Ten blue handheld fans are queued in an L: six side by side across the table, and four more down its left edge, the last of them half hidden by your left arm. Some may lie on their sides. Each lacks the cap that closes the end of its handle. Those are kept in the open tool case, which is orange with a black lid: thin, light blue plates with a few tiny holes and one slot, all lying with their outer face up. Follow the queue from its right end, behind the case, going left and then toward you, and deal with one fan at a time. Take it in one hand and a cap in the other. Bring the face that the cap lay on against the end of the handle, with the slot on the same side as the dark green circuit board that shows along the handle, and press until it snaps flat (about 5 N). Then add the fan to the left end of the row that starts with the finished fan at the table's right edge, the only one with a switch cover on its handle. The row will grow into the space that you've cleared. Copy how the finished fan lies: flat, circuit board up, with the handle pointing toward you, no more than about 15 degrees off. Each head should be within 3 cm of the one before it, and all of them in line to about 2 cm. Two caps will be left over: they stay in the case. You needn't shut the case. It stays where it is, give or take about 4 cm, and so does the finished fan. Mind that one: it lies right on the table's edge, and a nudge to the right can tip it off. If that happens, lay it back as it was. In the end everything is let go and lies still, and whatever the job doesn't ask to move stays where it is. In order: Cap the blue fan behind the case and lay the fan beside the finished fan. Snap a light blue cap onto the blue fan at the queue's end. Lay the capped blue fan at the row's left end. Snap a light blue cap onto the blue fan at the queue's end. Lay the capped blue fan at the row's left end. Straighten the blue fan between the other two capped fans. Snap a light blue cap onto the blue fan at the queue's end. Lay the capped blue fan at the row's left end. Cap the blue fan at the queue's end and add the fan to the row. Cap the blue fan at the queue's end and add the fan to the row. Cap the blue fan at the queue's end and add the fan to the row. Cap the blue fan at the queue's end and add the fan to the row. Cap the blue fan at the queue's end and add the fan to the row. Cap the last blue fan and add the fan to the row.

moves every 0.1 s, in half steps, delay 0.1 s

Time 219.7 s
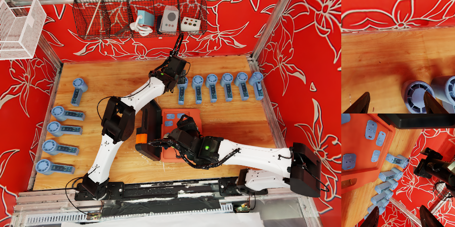C562 R514682341492551585458420544054 L500695413510567573600495491068

R496520502475494492500 L411474483485510513485
R496520500475494490500 L411478481485510513500
R494520498473494490500 L410482477485512511500
R494522496473494488500 L410484475485512511500
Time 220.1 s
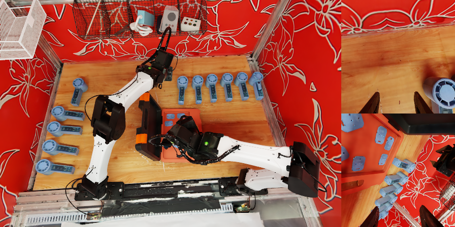C562 R513684340491560579455426551054 L486692413506572569600501491048

R496522496473494488500 L410486475485510511500
R498524496471492488500 L412488475487510509500
R500524494471492488500 L414492471485512509500
R500524494471492490500 L414498467485512507500
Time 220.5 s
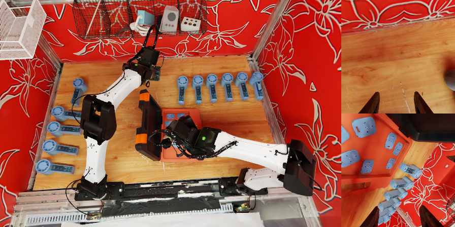C562 R512687340491569571451434557054 L471692411502577564599505490048

R501524492471492490500 L414498467485512507500
R501524492471494488500 L416498465486512505500
R501524492469494488500 L419500464486512505500
R499524490469494488500 L419502462486512503500
